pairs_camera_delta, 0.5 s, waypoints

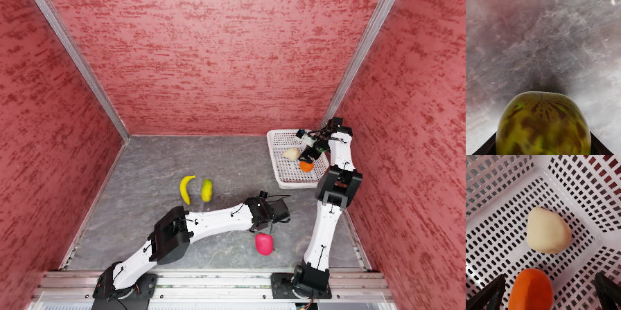R 363 -14 921, -29 24 93, 60 -70 37, 90. L 99 278 759, 9 37 93, 96 23 -18, 64. Camera 800, 1 -63 -77

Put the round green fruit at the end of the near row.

R: position x=+0 y=+0 z=+0 grip=+1 | L: position x=+0 y=-5 z=+5 rotation rx=+1.2 ry=-0.5 rz=-1.1 grip=+27
